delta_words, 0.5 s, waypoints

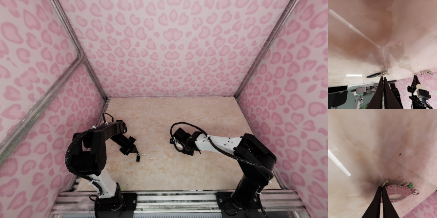R 150 781 337, 11 92 37, 25 -38 89, 4. L -179 774 297, 50 85 -18, 57 -17 80, 3. Camera 800, -1 77 64, 100 1 0

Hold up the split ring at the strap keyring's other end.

R left 1 up 10 away 5 tipnear 25 ccw 2 tipleft 6 close 4 L tipaway 0 close 2
